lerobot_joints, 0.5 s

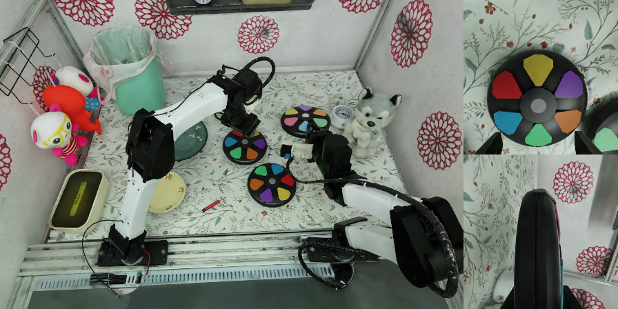R joints 15 63 14 31 7 -89, 330 -239 146, 96 12 -26, 25 7 97, 32. L joints -42 127 115 -62 1 -7, 369 -31 113, 21 -21 -96, -59 -80 4, 64. Camera -198 -1 832, 55 1 -84, -1 -100 -2
{"right_j1.pos": 14.7, "right_j2.pos": 62.8, "right_j3.pos": 13.9, "right_j4.pos": 31.4, "right_j5.pos": 7.3, "right_j6.pos": -89.2, "right_grip.pos": 35, "left_j1.pos": -42.0, "left_j2.pos": 126.8, "left_j3.pos": 115.0, "left_j4.pos": -61.6, "left_j5.pos": 1.1, "left_j6.pos": -6.5, "left_grip.pos": 70}

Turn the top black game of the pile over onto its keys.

{"right_j1.pos": 10.3, "right_j2.pos": 65.7, "right_j3.pos": 14.7, "right_j4.pos": 30.3, "right_j5.pos": 8.4, "right_j6.pos": -52.8, "right_grip.pos": 0, "left_j1.pos": -42.7, "left_j2.pos": 129.2, "left_j3.pos": 114.2, "left_j4.pos": -59.3, "left_j5.pos": -1.7, "left_j6.pos": -6.3, "left_grip.pos": 70}
